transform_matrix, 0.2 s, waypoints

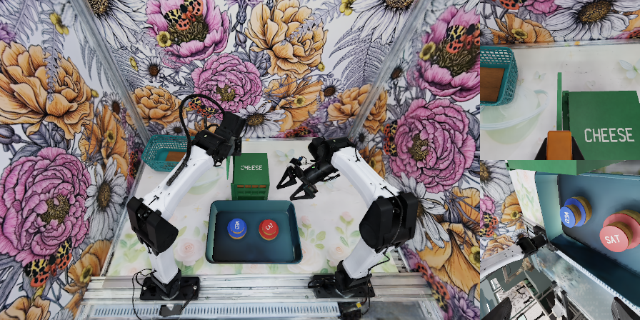R 259 -112 236, -21 75 -62, -11 -65 -75, 82. L 420 94 311, 72 -2 -70, -5 -100 -2, 16. Camera -133 47 886, 64 1 -77, -1 -100 -2
right matrix: 0.970 -0.114 -0.212 0.259 0.087 -0.654 0.752 -0.112 -0.225 -0.748 -0.624 0.236; gripper: 0.082
left matrix: 0.696 -0.048 0.716 0.420 -0.049 -0.999 -0.020 0.094 0.716 -0.021 -0.697 0.311; gripper: 0.016

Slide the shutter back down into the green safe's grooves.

right matrix: 0.970 -0.116 -0.215 0.259 0.087 -0.657 0.749 -0.112 -0.228 -0.745 -0.627 0.236
left matrix: 0.697 -0.047 0.715 0.420 -0.045 -0.999 -0.023 0.089 0.716 -0.016 -0.698 0.291; gripper: 0.000
